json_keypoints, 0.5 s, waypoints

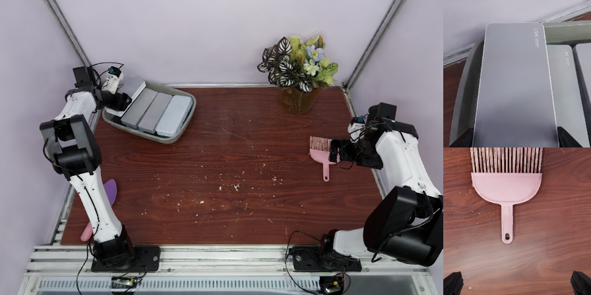R 278 -392 143, 25 -5 -97, -19 -98 0, 95. L 581 413 110, 68 -20 -71, -35 -93 -8, 68. Camera -111 10 846, 53 0 -85, 0 -100 0
{"right": {"points": [248.6, -386.6, 258.7, 288.9, -336.2, 142.5, 267.1, -448.6, 142.6]}, "left": {"points": [499.5, 436.9, 195.6, 565.2, 372.1, 107.1, 596.1, 454.5, 113.7]}}

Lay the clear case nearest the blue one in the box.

{"right": {"points": [248.8, -386.4, 258.7, 289.2, -336.1, 142.5, 267.2, -448.5, 142.6]}, "left": {"points": [505.6, 452.8, 190.0, 576.6, 394.6, 105.2, 601.9, 459.0, 110.6]}}
